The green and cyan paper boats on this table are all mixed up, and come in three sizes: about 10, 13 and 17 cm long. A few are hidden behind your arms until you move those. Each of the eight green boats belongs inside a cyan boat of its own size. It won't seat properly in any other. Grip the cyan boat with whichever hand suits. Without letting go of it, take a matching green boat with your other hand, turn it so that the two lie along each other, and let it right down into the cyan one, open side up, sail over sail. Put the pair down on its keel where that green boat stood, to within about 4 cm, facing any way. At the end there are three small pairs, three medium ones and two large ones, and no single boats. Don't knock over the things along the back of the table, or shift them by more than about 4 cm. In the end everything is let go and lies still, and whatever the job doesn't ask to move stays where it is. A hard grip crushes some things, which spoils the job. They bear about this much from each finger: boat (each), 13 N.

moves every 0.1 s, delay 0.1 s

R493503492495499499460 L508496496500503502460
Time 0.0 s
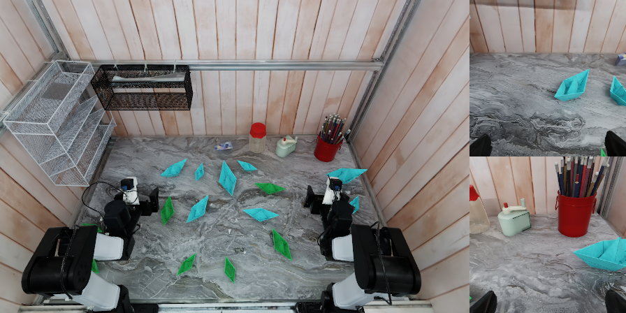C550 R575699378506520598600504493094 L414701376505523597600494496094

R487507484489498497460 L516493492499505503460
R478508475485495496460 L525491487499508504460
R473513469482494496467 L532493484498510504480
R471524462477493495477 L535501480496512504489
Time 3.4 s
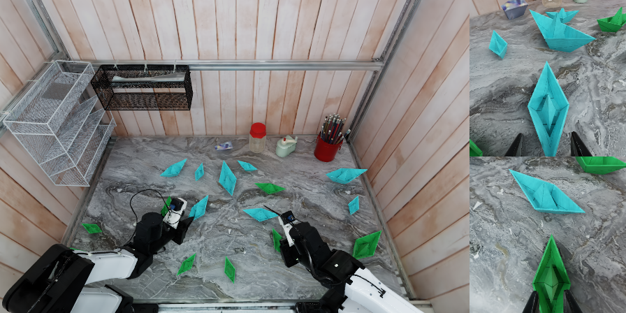C550 R536707332471573562590500543023 L456712355547544577585501448035

R499527506 L502509504502498498500
R499526507 L501506506503498497500
R498520505501500501500 L501504505502498497500
R500518502500500501500 L500506503501498498500
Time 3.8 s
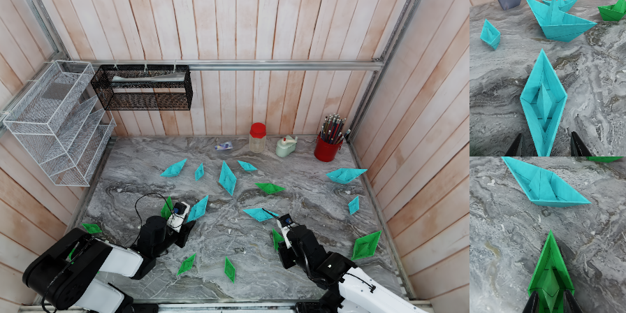C550 R536715333472574561591500542023 L457718354546545576585502447035

R501512501 L499501502
R501508500 L499498502
R500505500 L499496503
R500506499 L500496503
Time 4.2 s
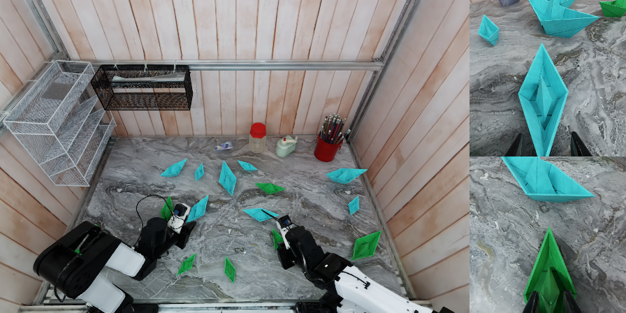C550 R536717334473574561591500541023 L457719354546545576585502448035

R501507498 L499498502
R501507498 L499499502
R501506498
R500503499
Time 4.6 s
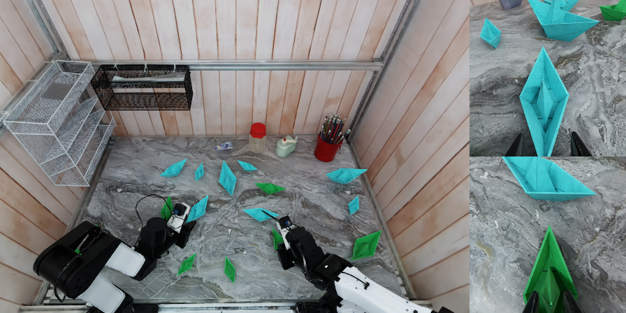C550 R536718333472574561591500541023 L457718355546544577586501448035

hold
hold
hold
hold
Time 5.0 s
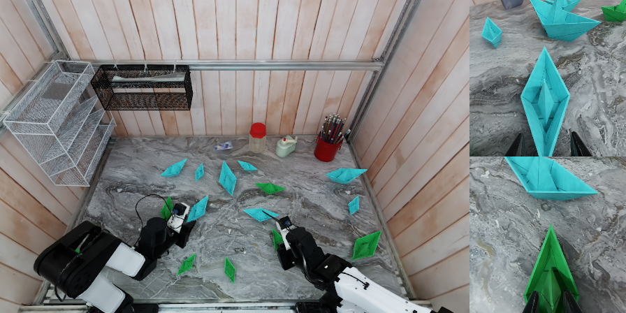C550 R536719333471574561591501542023 L457719355546544577586501449035

L500499500500500500481
L500499500500500500481
L500499500500500500490
hold
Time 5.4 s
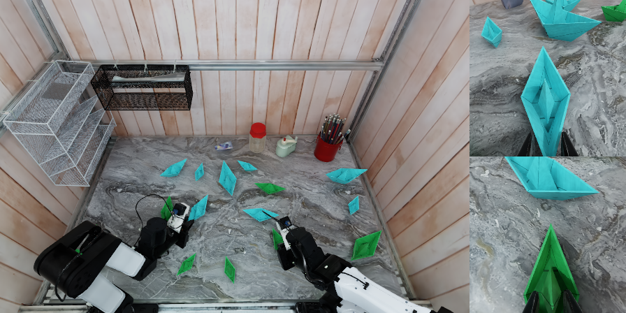C550 R536719333471574561591501542023 L457719355546544577586501449019

hold
hold
R501500500500500500486
R501500500500500500486
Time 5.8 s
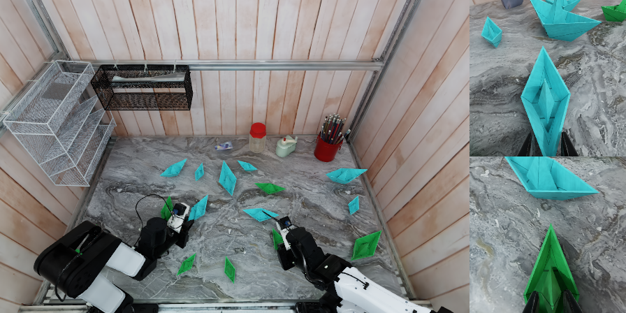C550 R536719333472574561591501542019 L457719355546544577586501449019

R501500500500500500493
hold
hold
hold
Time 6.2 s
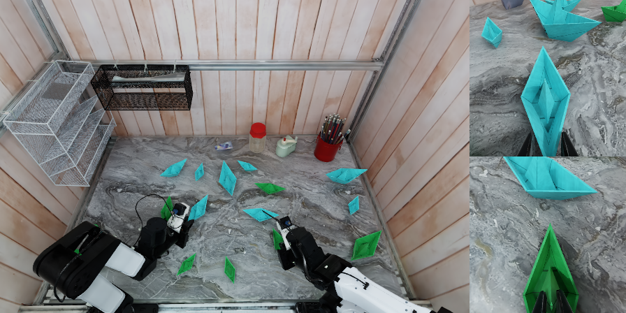C550 R536719333472574561591500542011 L456718355546544577586501449019

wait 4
L501496502501500499500
L502493503502500499500
R499498501 L502489503
R498496503501500501500 L501487503
R498491503502501501500 L501485501
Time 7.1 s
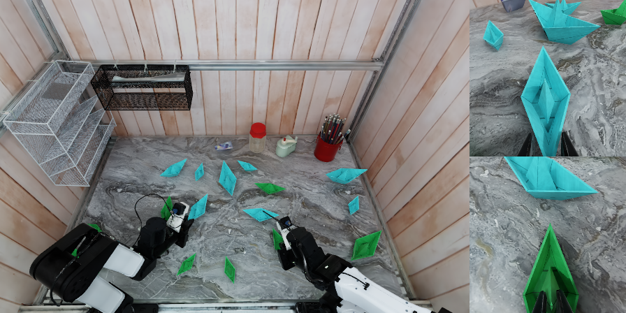C550 R536719333471574561591501542011 L456717355546543578586501449019

R498486503503501502500 L501486499498501501500
R498480502502500501500 L510484494498508501500
R499475501 L521483489498515501500
R499470499499494499500 L531486483498523502500
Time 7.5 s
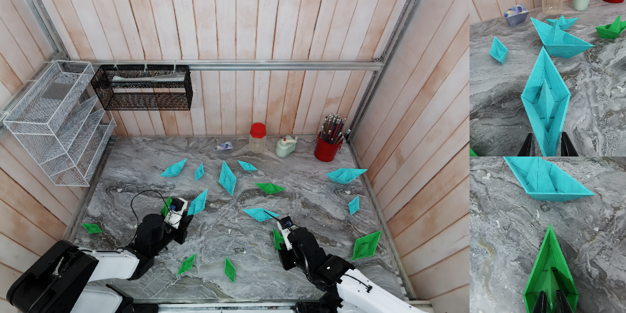C550 R536717333471573561591501542011 L457709355548540578585501448019

R499469495498488498500 L539490478498529503500
R502469492497482497500 L544495474497533504500
R503470488497478497500 L547498471497536504500
R503470485496475497500 L550497471498537504500
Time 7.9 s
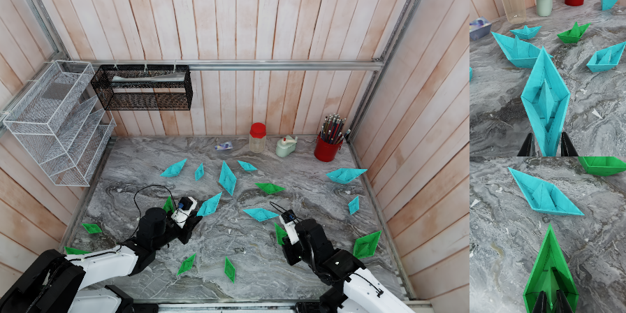C550 R538707334467574559587500548011 L468704351565541564570501429019

R502470482496472498500 L551498471498538504500
R501470481497471498500 L551500472498538504500
R502470480498470499500 L551502474498537503500
R501472480498470500500 L551506475498536503500
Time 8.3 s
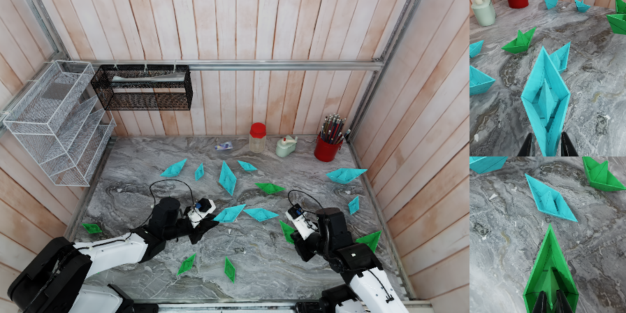C550 R542697332459575552577498563011 L483702346581544538542501409019

R501472480499470500500 L551508476498535503500
R500473480500470501500 L550509478498534503500
R500474481501470501500 L549509479498532502500
R501478484502472501500 L547510480498531501500
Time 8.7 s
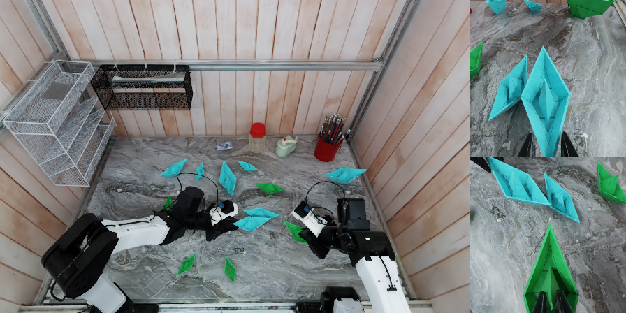C550 R547689330452577542562496578011 L500703343588547511512501401019

R501482486502473501500 L545512479498530501500
R499489489502475501500 L542511480498528499500
R498494492502476501500 L539511480498527498500
R495501498501480501500 L533511482498524497500
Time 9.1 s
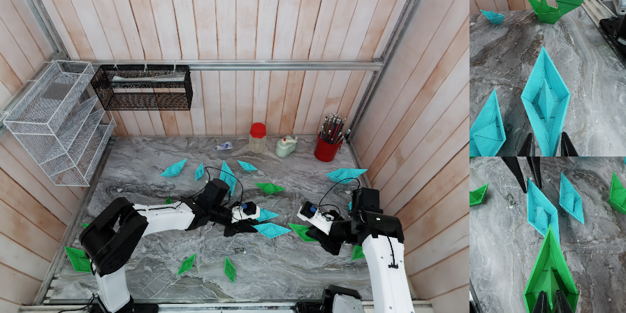C550 R550686329446578532544493590011 L516705341587547488486501401019

R493506503500484502500 L529512484498521496500
R483510509500492503500 L517516488498514497500
R475514514499498505500 L508519491498509498500
R470517511497500505500 L502518492497506499500
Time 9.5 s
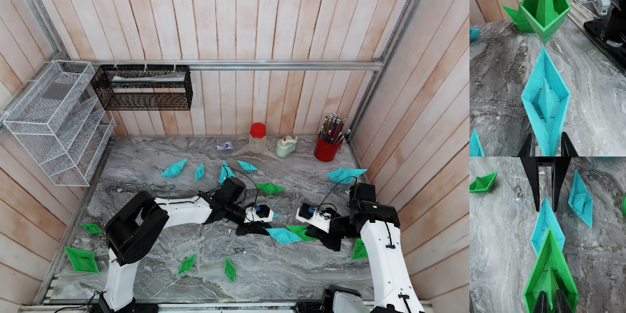C550 R549690331444579524531493595011 L525707339586546475471503404019

R473517509495502505500 L501515493498505498500
R480512505495501503500 L501513493498505498500
R485510501495500502500 L500512493497504499500
R491506499495501502500 L499512492497504499500
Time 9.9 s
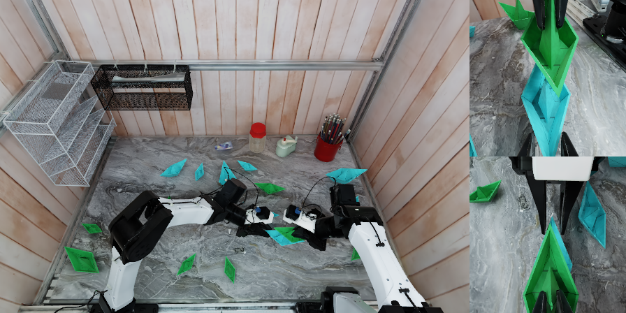C550 R541695332441578521528496596011 L526710339585545474470503405019

R494504498496501501500 L499512492497504500500
R496503497496501501500 L499512492497504500500
R496503496496500501500 L498512491496504500500
R497503496496500501500 L498512492496504500500
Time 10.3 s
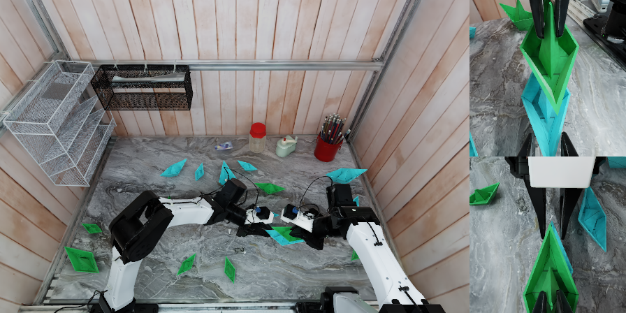C550 R540696333440578521529496596011 L526710339586545474470503405019

R497503496496500501500 L498511493497504500500
R497503496496500501500 L498507494498503500500
R498502496497500501500 L499502496
R498501497 L499500498
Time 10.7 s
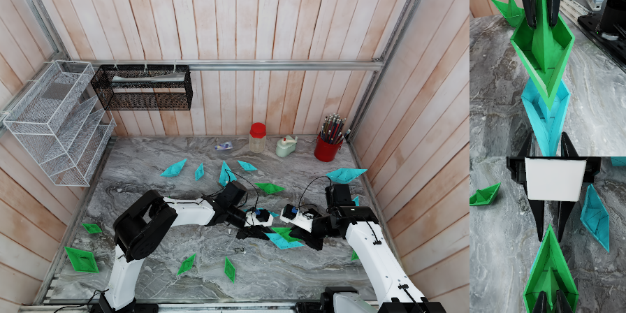C550 R540696332440578520529498596011 L526713337585544471467501406019

R499500498
hold
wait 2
R496500502499501500500
R493500505499503500500
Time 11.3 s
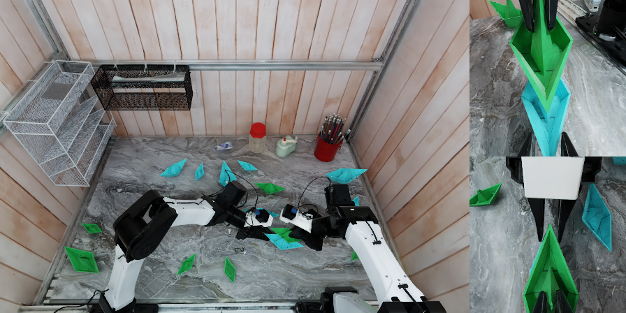C550 R539696332440578519530499596011 L526712337585544470466501406019

R491500505499503499500
R493500506500503499500
R497503507502503499500
R500506508503502499500
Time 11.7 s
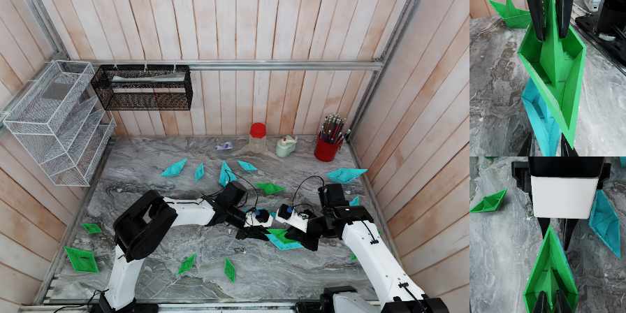C550 R536697331440578516530503595011 L526713337585544470466500406019

R501511509504501500500
R501513510506501502500
R501515509506501503500
R500515509506500504500
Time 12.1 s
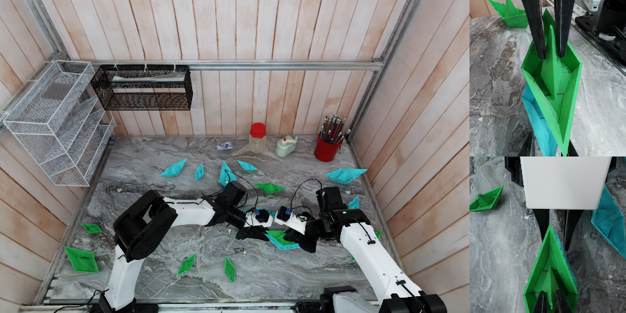C550 R536701331439578517531503595011 L526713337585544469466500406019

R500512509506500503500
R501511508505500502500
R501508506504500501500
R501506505503500501500
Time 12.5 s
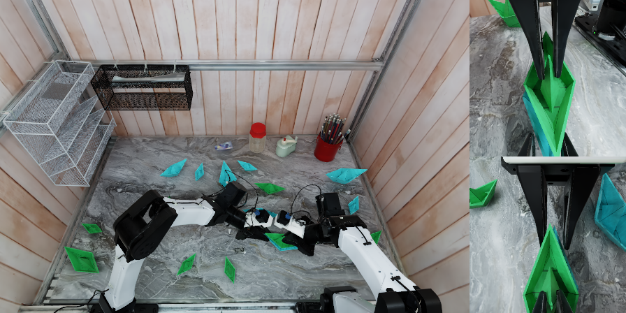C550 R536706332438576518531503595011 L525713337584544469466500406019

R501504504
R501503503
R501501503502500501511
R501500502502500501511
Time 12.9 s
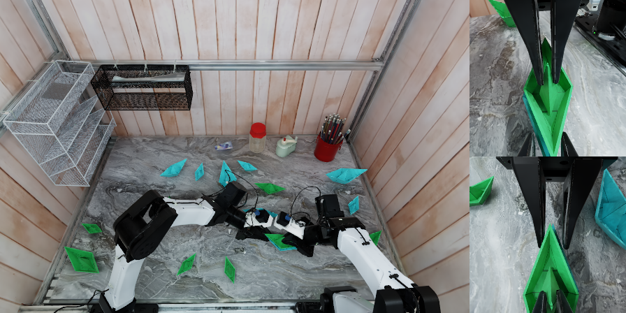C550 R536708332438576519531502595013 L525713337584544469466500406019

R502499502502500501507
R502498502
R503494502
R502490500
